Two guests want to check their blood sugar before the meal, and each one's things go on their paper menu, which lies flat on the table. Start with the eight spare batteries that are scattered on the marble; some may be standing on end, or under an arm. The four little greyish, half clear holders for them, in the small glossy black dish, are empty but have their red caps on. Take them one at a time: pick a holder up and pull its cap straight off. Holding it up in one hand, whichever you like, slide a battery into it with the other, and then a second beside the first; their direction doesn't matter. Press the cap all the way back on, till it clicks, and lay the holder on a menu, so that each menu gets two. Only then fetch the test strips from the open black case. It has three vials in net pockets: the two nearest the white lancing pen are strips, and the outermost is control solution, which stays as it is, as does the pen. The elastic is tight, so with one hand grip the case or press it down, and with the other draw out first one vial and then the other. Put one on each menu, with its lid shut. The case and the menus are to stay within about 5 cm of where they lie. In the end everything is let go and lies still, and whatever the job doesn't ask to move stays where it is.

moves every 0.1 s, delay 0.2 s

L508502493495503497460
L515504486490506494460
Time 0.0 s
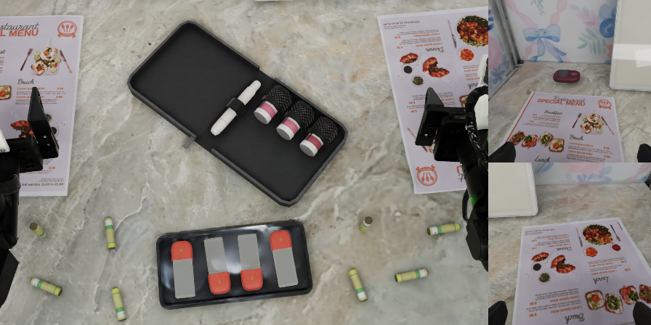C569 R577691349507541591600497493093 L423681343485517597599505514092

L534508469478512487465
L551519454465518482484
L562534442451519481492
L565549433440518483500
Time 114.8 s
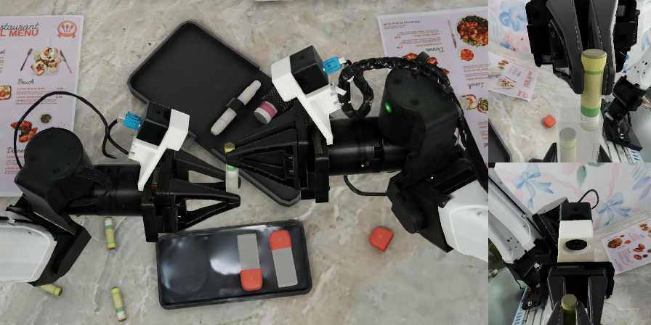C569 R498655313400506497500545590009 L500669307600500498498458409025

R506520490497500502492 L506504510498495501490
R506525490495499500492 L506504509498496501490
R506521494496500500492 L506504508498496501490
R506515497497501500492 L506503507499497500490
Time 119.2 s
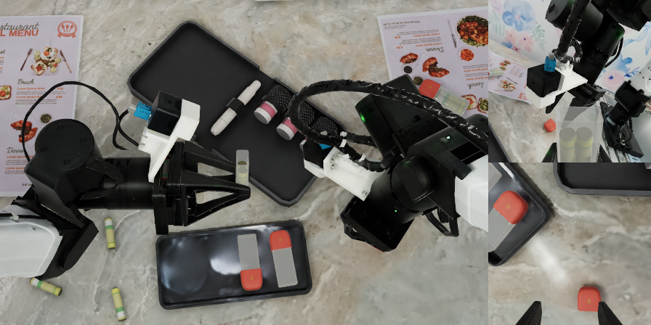C569 R541698306490600499554506584042 L503668309600501499499456410025

R525499494495487480500
R517494498498492488500
R511493499499494492500
R508493499499496494500
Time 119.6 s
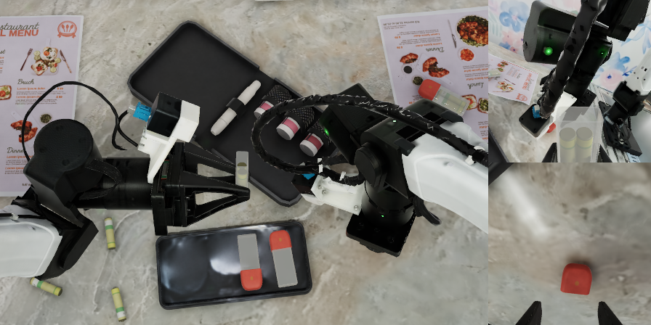C569 R547702304513599492542501591042 L502668309600501498499456410025

R507493499499496495500
R506494499499497495500
R505495498499497496500
R503497498499498497500
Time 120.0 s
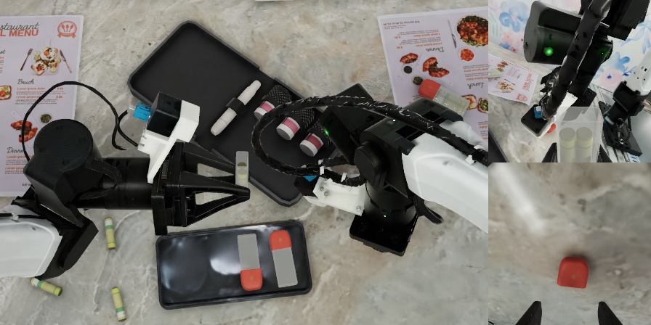C569 R548701304516598493541500591042 L502668309600501498499456410025

R503499498
hold
hold
hold
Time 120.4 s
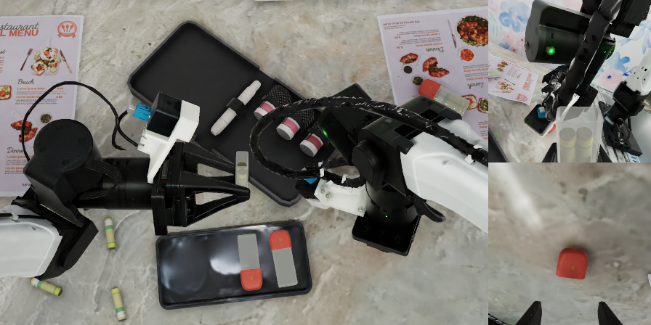C569 R549700303519598492539500592042 L502668309600501498499456410025

hold
R498501501500502501500
R498502502500504501500
R496505504500508501500
R496507505500512501500
R495511506501515501500
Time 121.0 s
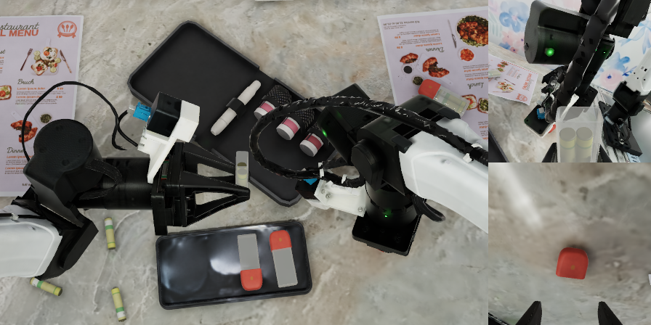C569 R549701303519598491539500592042 L502668309600501498499456410025

R495513506501516502500
R496516504502513502500
R498519503502510502500
R500521500502507502500
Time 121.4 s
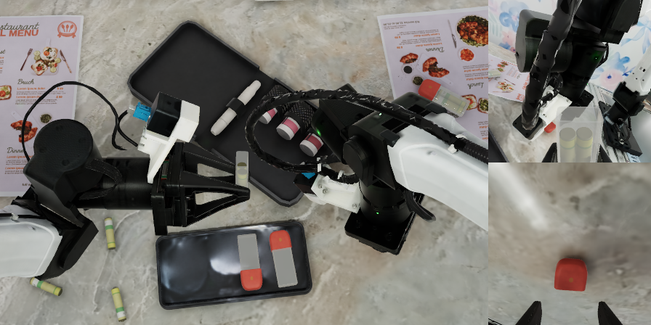C569 R548704304520597489548500588042 L502668309600501498499456410025

R503523497501506502500
R503520497500505502500
R502515499501505502500
R500510500501504502500
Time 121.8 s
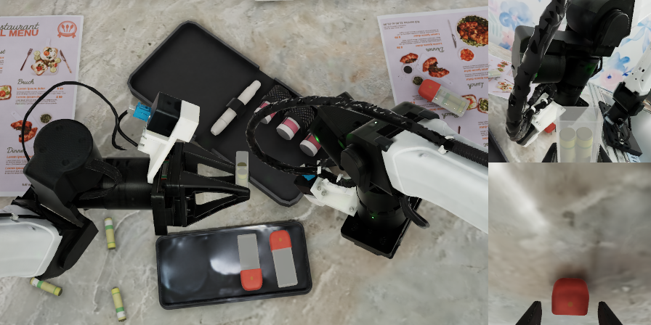C569 R549710304520597489551500586042 L502668309600501498499456410025

R500507499501504502500
R501506498500504502500
R501505497499504502500
R501505497499504501500
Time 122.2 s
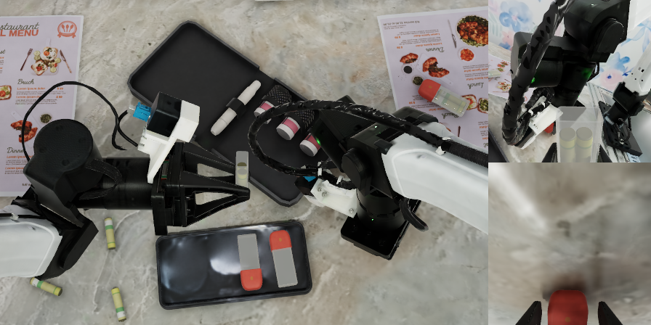C569 R549711304519598490551499586042 L502668309600501498499456410025

R501504497499503501500
R501504497
R501503498
hold
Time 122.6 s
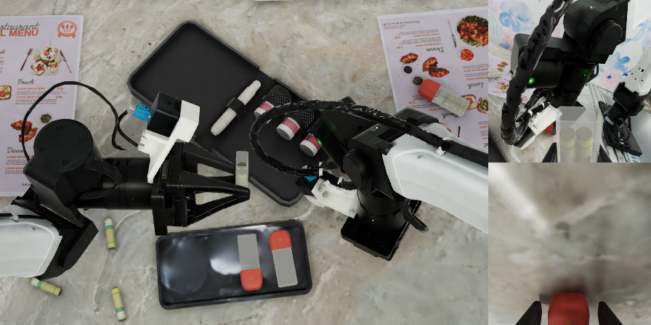C569 R549712304518598489553500585042 L502668309600501498499456410025

hold
hold
hold
hold
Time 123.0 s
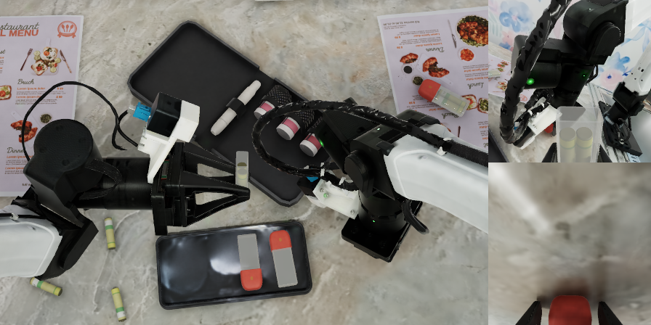C569 R549712304517598489554500584042 L503668309600501498499456410025

R501500500500500500460
R501500500500500500460
R500500500500500500473
R500500500500500500473
R501500500500500500473
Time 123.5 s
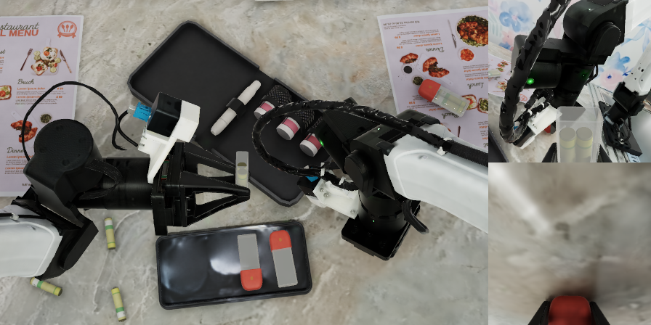C569 R549712304517598489554500584028 L503668309600501498499456410025

R500492500
R500484500
R495465502501503507490
R488446507502506515490
R474430515505511530490
R463424517505514542490
R455425515504513551490
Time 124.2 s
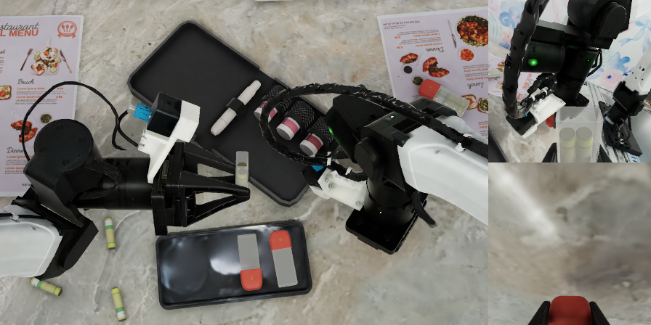C569 R547702307505599490559505580028 L503668309600501498499456410025

R449425514503510557490
R443420516504505562490
R439414520507501565490
R436406524510496565490
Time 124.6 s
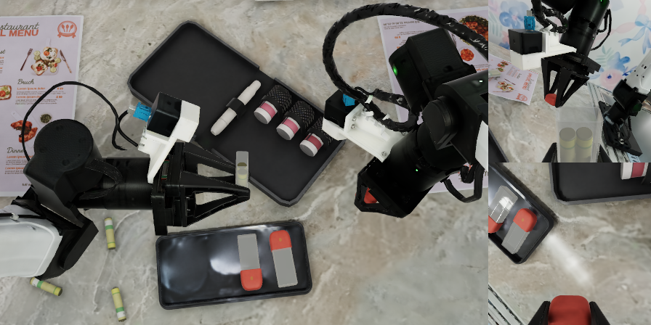C569 R536683311456590494563535569029 L503668309600501498499456410025

R436400526513491566490
R440406523515489558490
R446417519514488550490
R451443511511489534490 L500500500500499499490
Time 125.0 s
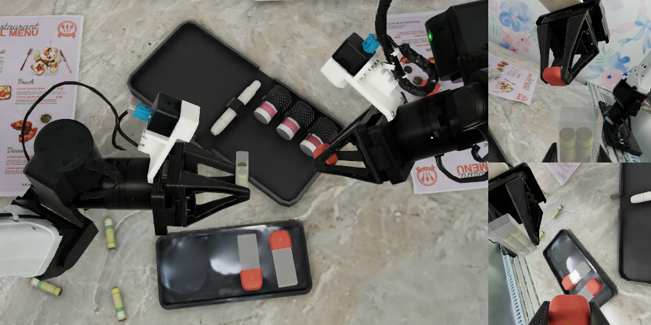C569 R519662318414551498534561571029 L503668309600501498499456410025

R454465502508491522490
R459482498506494513490 L499500500501498497490
R465491498506496509490 L499499500501498497490
R474497498506498506490
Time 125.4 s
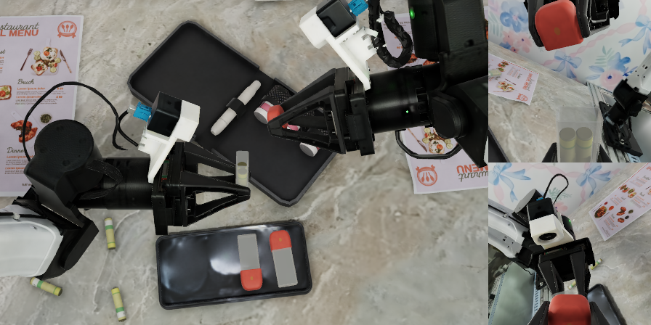C569 R506653320404528494514564575028 L503668309600500499499456410025

R480502498507499505490 L499498499
R487502499507501504490 L499498498
R490499500507501503490 L499500498
R492493503508501503490
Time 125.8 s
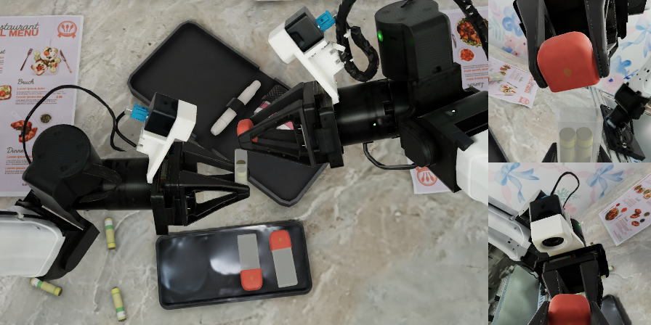C569 R500656317403525491510566575028 L502668309600498500500457410025

R493490503508500503490
R494490502507500502490
R494492501506499502490
R495492501506499502490
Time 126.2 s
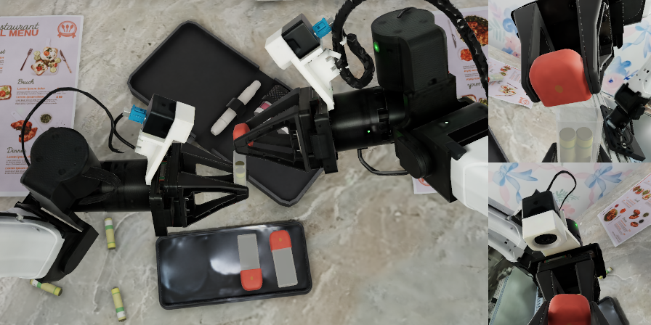C569 R500657318403524493510565575028 L502668309600498501500457410025

R495492501506499502490
R495492501505499502490
R497494501504500501490
R498495502503500501490
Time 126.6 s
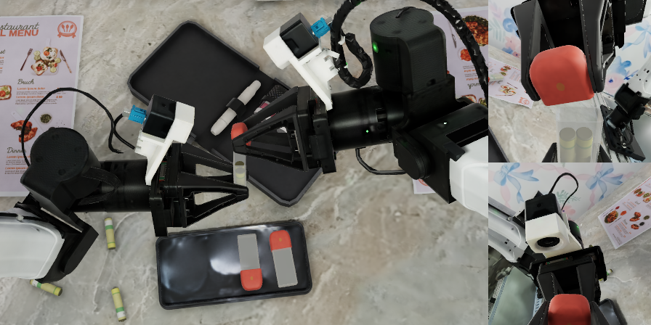C569 R499656318403523493509563577028 L502668309600498501500457410025

R499496502
R500496501
R500497501
R500498500
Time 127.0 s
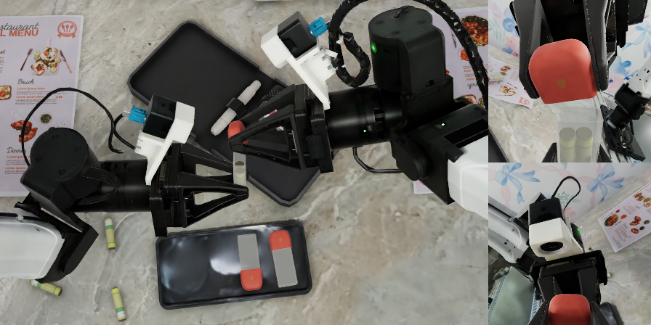C569 R498655318403523493509561578028 L502668309600498501500457410025

R500498500
R500498501
R500498501
R500498500
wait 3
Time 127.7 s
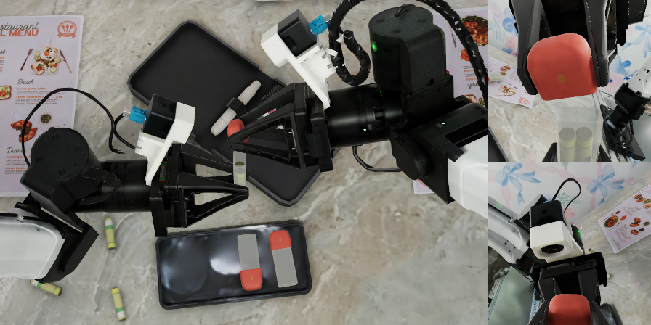C569 R498655318403522493509561579028 L502668309600498501500457410025

R499502499
R497505498500499499490
R496509496
R495514495499498498490
R498518494498499497490 L500499501
R500522494496499497490
R502522494496500497490
R503521494496500497490 L500498501
